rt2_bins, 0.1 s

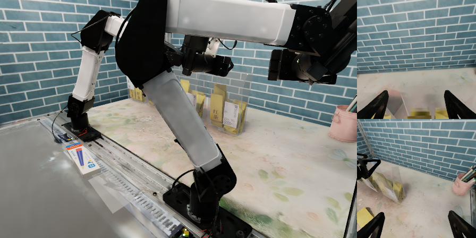R 288 -349 288, 83 48 -27, 49 -87 -2, 90. L 404 -70 264, 99 1 -13, -1 -100 -8, 81. Camera -292 -502 377, 67 63 -39, 68 -73 0

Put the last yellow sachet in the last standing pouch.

0 128 128 128 128 128 128 6 122 127 126 137 134 120 31
